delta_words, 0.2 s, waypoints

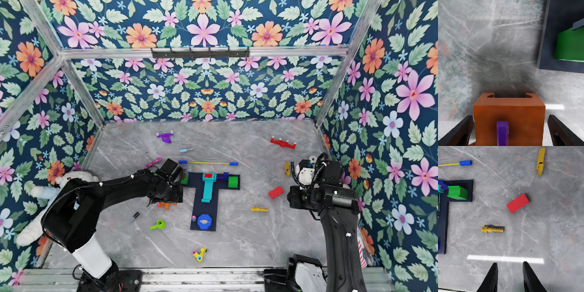R 237 702 338, -18 87 46, 98 20 0, 27. L -215 862 418, -1 96 26, 100 0 3, 82. Camera 883, -1 78 62, 100 1 0

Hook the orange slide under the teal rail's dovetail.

R right 0 tipaway 0 close 1 L right 0 tipaway 0 open 1
